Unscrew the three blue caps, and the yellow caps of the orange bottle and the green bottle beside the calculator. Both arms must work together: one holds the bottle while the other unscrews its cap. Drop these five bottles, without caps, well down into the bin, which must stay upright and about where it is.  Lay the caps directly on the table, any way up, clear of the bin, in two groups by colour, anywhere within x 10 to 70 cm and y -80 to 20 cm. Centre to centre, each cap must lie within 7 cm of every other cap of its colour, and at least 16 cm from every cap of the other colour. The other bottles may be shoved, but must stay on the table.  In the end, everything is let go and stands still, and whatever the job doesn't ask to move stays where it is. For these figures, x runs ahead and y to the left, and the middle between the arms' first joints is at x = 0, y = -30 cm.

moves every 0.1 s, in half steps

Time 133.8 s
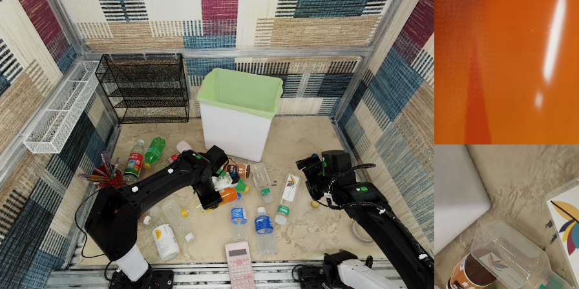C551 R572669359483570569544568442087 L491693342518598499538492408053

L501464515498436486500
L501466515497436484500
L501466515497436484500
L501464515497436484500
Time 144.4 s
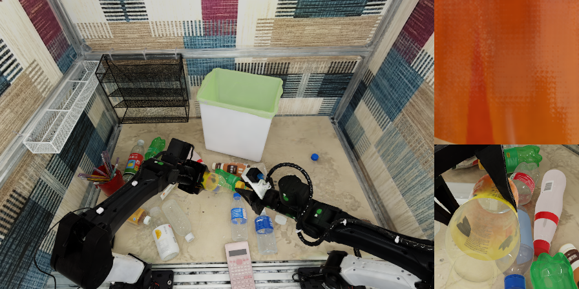C551 R514663339424534556557492582029 L489681355553578534534444575053

R590542488471522476500 L485414534516496510500
R573548490469522477500 L482428533517498512500
R577540494466526479500 L481432534525500515500
R585528497466532479500 L482434537533502518500
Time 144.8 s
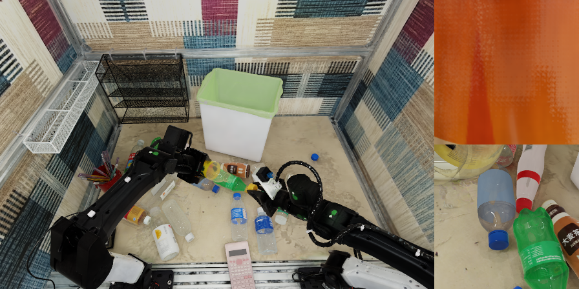C551 R524666339433547558563496577029 L490668359555574539537437568053

R577520499471530485500 L481448535530500517500
R582520496470532483500 L483436544539502517500
R591530496465534481500 L485426552548502517500
R605530501460540481500 L489412561556504520500
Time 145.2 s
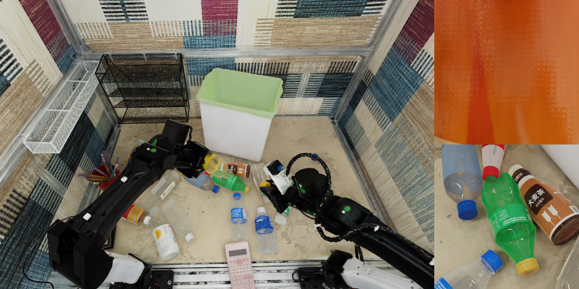C551 R535665341445557561574500567029 L491661362556570545543429556053

R609528501458542482500 L493398570564504518500
R578528492467530487500 L489420561551498513500
R574534489465528488500 L489420565551496513500
R579538489463530487500 L489418570554496516500
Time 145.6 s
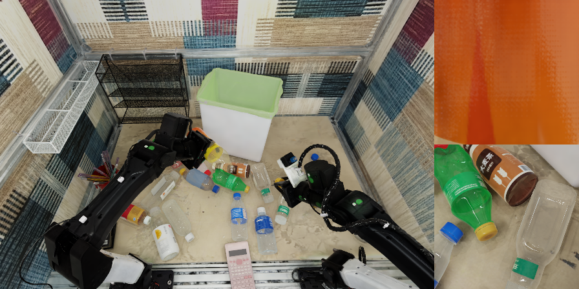C551 R547666344459567561584503554029 L493652367556562555549421537053

R566530491468526489500 L490424562546494513500
R569526491467528491500 L492418571551494513500
R573530490465530492500 L494420576552492515500
R561528489469526495500 L492436571544492514500
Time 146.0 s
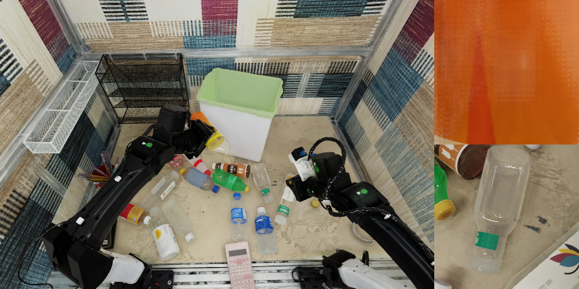C551 R558668348471576558592504539029 L494641373557551564553417519053

R564528490467528496500 L495432578547490515500
R567530488465528497500 L497426581552490515500
R557524489470524497500 L494434576546488513500
R558530488468526498500 L496424580549488514500
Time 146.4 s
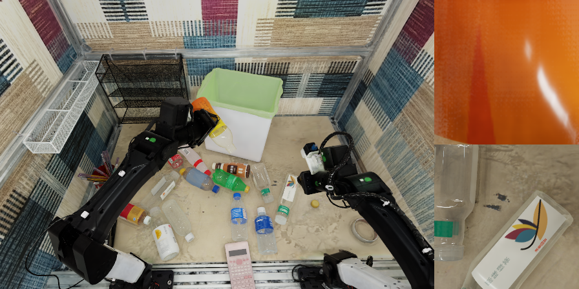C551 R567671351481583553597506525029 L496634380557542571558418503053

R560532487466528498500 L496418584553486514500
R551528487471524499500 L494426576547486511500
R557532489468528498500 L496424580550484512500
R558536486466528498500 L496420584553482513500
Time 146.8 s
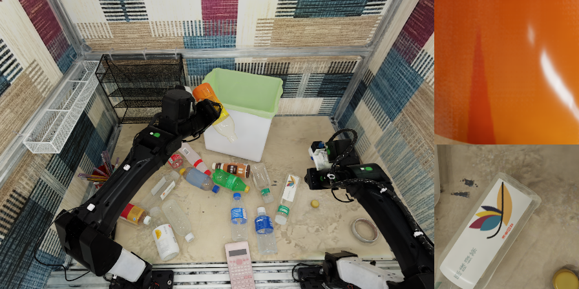C551 R576674353488589545599507512029 L498627387556531577561422487053

R549530486471526500500 L495426578547482511500
R551538487470530501500 L495422582550482512500
R551542487467532500500 L495420587552480511500
R543538488470528501500 L493424579546480509500
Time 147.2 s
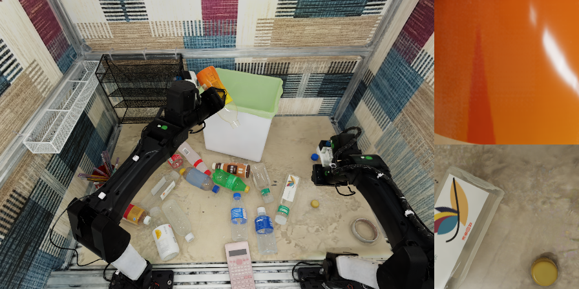C551 R584679357493593536600508498029 L501619397554519582565429473053

R546548489467532500500 L495426582549478510500
R547556487465536501500 L497426586549476510500
R539544484471532500500 L493434574543478506500
R536552483470534501500 L493438579543476506500
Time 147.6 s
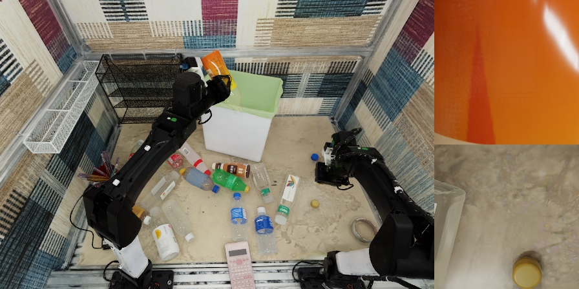C551 R590687359496597525598508484029 L504612406552506585569438463053

R532554485470534501500 L493440583544474508500
R535570490468536502500 L500436598545474507500
R533582491470536501500 L503446603543474506500
R526580490478528500500 L502466601530476503500
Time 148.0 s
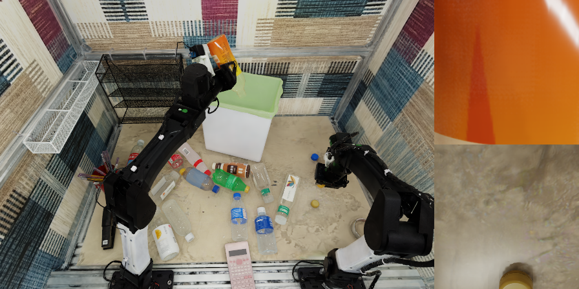C551 R594698362497599514595507469029 L509606418549493587573448455053

R519572489484520499500 L497480592522478500500
R515564480486516498500 L491488578515480499500
R513558476486512498500 L485500562509482500500
R509552473486510498500 L481508553506482499500
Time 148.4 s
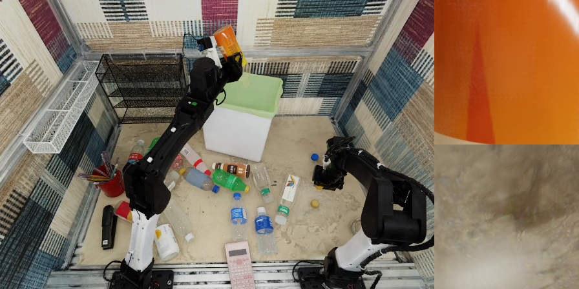C551 R596706364497599513593507465029 L513603426548486587573452452053

R509546472486508498500 L478516551503482501500
R508542470486506498500 L477520549500482500500
R507538468486506498500 L476520547500482500500
R506536466486506498500 L473520542500482500500
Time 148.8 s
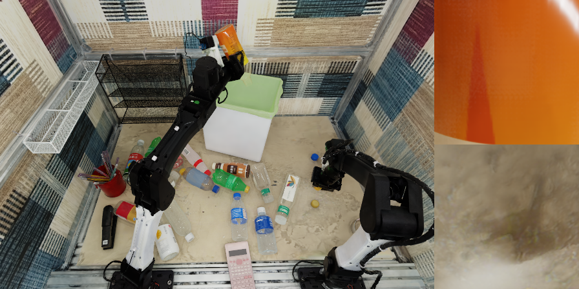C551 R596710365497599514593507464029 L515604429548486586573452451053

R507536463484506499500 L469516537500482500500
R506536462484506499500 L467514533500482500500
R506534462484506499500 L467512533500482500500
R503528461484506499500 L467512533502482499530
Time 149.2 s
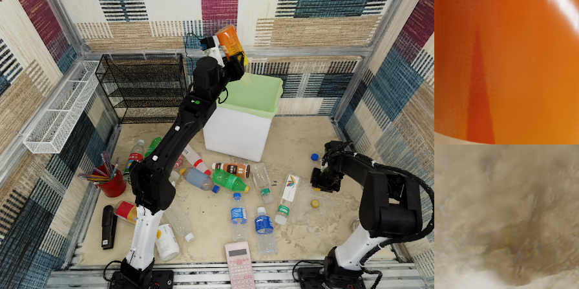C551 R597712366498599514593507464029 L514604429548486587574453452059

R503522459482506500500 L469510533502482499530
R503520459482506500500 L472512529499484498519
R502520457482506500500 L479508521501488497500
R504520456482506500500 L489500510502494499500
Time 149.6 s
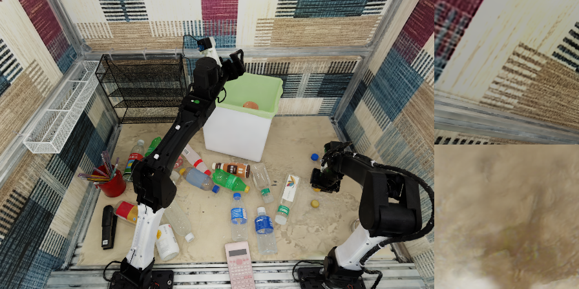C551 R597713365498599513593507464029 L511607433542487590577452457083

R503516461484506499500 L496494502
R503510470487504500500 L501494497
R500504482493502499500 L502496499
R500502491
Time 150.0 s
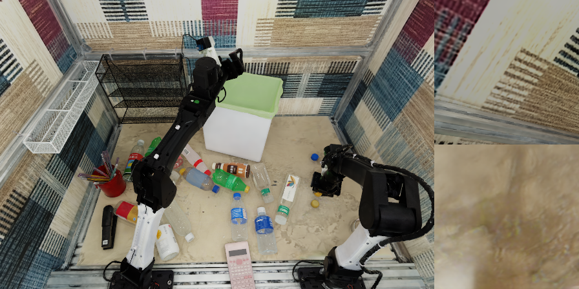C551 R597715361498600507592504461029 L510606433541486590577453458083

R500500496
hold
hold
R499498503
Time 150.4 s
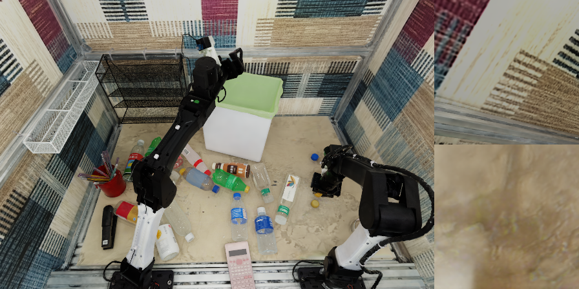C551 R597715361499600507592504461029 L510606433541486590577453457083

hold
hold
hold
hold
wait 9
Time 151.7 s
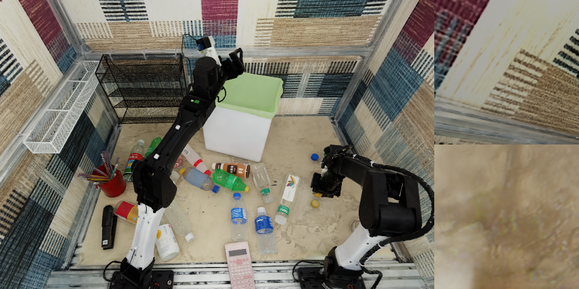C551 R597715361499600507592504461029 L510606433541486590577453457083

R499498503500500500514 L492484479
R499498503500500500513 L483466459
R501484502500500500509 L473464435493500499495
R501470502 L461446410492500497495
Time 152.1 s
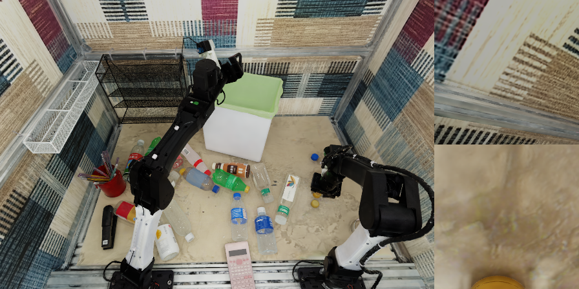C551 R597715360498600507592504461041 L509609431541492591578453460080

R499450503 L455442393486502493500
R498436505 L455452391480502490500
R497426504507504501500 L461486399466502490500
R496424497511510499500 L468524409454502491500
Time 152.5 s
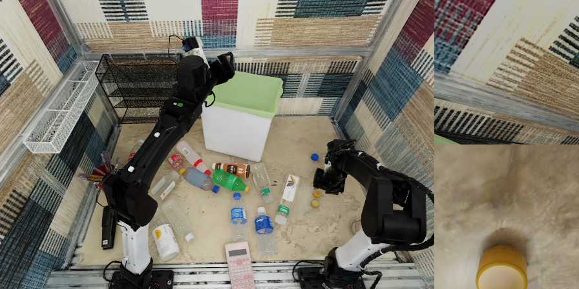C551 R597706361499600510592505461041 L502601417541498591577447464078

R494430492516516501540 L476558416443500492500
R490436494520520504540 L476576418437500494500
R489444496523524507528 L475582419437496494500
R486452493522524509508 L474582417437494494500
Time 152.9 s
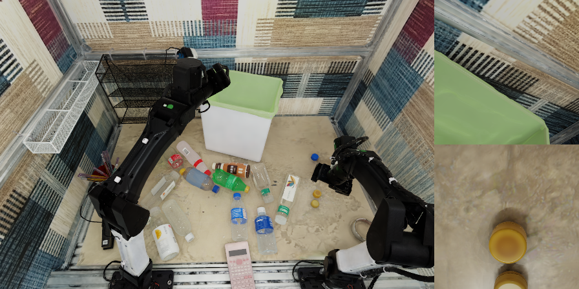C551 R597694359501598521588510453086 L499610407541521589575437480078

R480460492521524512500 L473580415437492494500
R478460495522524514500 L473580415438490496500
R473460499525522515500 L471578416440488495500
R470460501526522517500 L470570414443486496500
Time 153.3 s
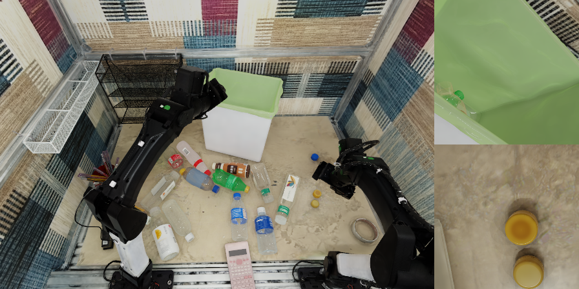C551 R595687357500594533581519445087 L496625397537547580576435503078

R465462506526522518500 L468564415445484497500
R464460508527522520500 L468558415447482496500
R461462512526520523500 L469562417448480498500
R462464514526520523500 L471570421446478499500
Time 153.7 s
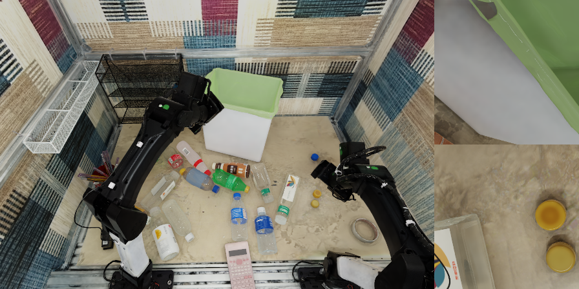C551 R591680356497589545573533440087 L492635388531566569574438525078

R459466515525520526500 L475576423446478503500
R455468517526520527500 L476580427444476504500
R454468520526520527500 L479588433444474509500
R455468522527518529500 L477598433443474511500
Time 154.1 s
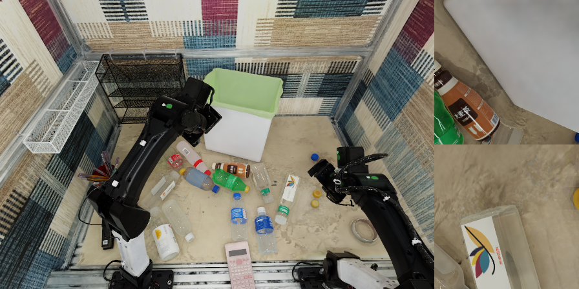C551 R585676355491583555563547439087 L490645380524581554572448546078

R456470523527518529500 L478602435442472514500
R456472523525516530500 L477598433445470515500
R454474524524514526500 L477598438446470517500
R455474526521514525500 L478594440449470518500
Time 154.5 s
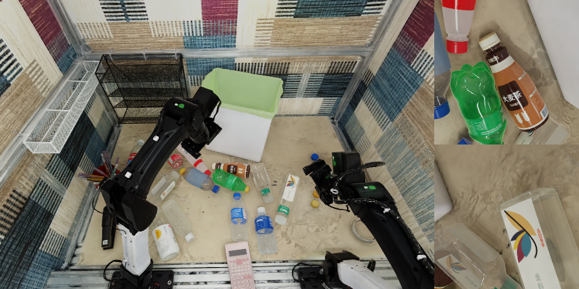C551 R578673355485576563553560440087 L488658374513592536567465565078

R470478525518512518500 L480568450460478514500
R477478526513510514500 L481564451467480514500
R479480526513510509500 L482558453473484513500
R475480523512506507500 L483560455476486514500
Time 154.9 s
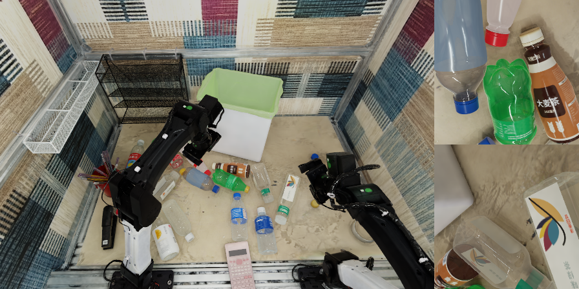C551 R573671356482573566547565441087 L487667370507597525563477575078

R480484523511506504500 L486548460479488512500
R492486521508506503500 L490538469485492510500
R498488519507506501500 L490534474488492508500
R501490520507504501500 L490536474488494508500
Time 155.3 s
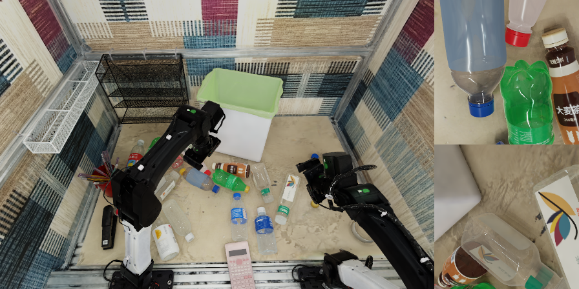C551 R572671356482572567545567441087 L486671368504598520561482577078

R499490521507502501500 L491534476490494507500
R498490519507502501500 L491528477492496506500
R499490516506502499500 L491524476492496506500
R499492512 L491522476492496506500
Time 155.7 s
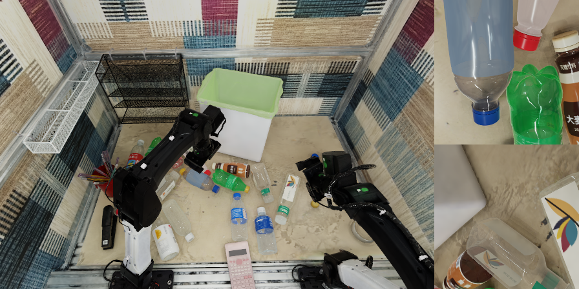C551 R572670358483571569544568441087 L486676368503598518560484578078

R499492507 L490516474494496505500
R497494504 L490510474494496505500
R498496501 L490506474494496505500
L490498474495496504500
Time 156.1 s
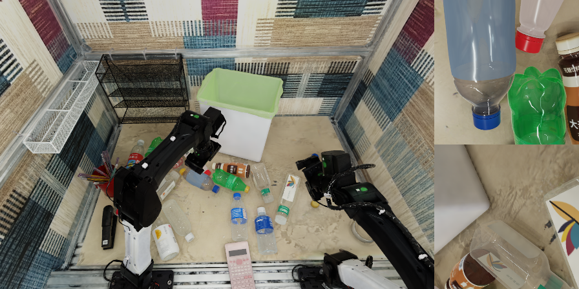C551 R572670359483570569545568442087 L486678368502598518560484579078

L490498474494498505500
L489500472494498505500
L488498475495498504500
L489494481
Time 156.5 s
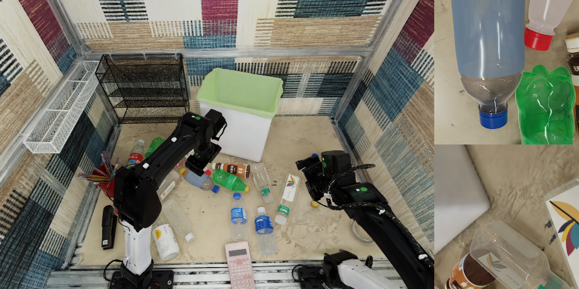C551 R572670359483570569545568442087 L486679366501599516560487579078

L490488489
L494490496
L496496500
hold
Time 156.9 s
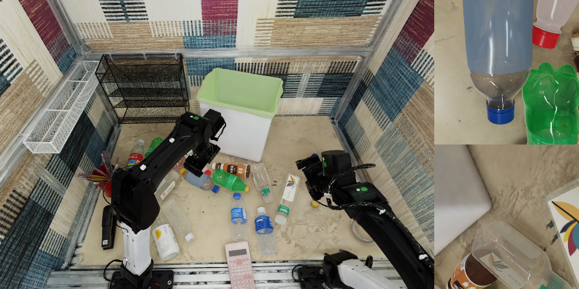C551 R572669359483570570544569442087 L485677365501599516559487580078

hold
hold
L491524509
L483546515
L479568521
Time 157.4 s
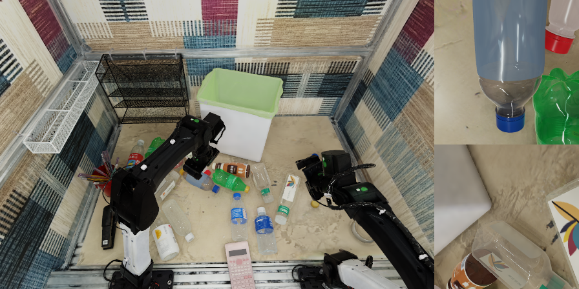C551 R572669359483570570544569442087 L483682364499599513559490580078

L478576533504498498500
L483576539507500497500
L489576538508500494500
L496578537508502494500
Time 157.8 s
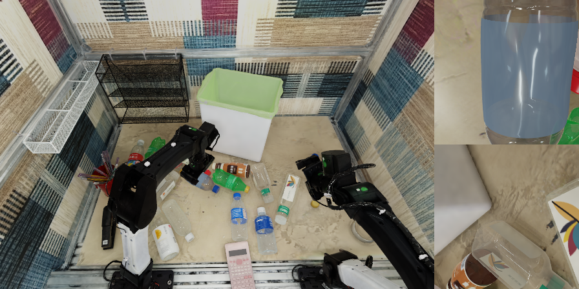C551 R572669359483570570544569442087 L479694366498599513558491581078

L498582537506502495500
L501588535506502495500
L503596534505502496500
R477496493502498504500 L505598529501502497494
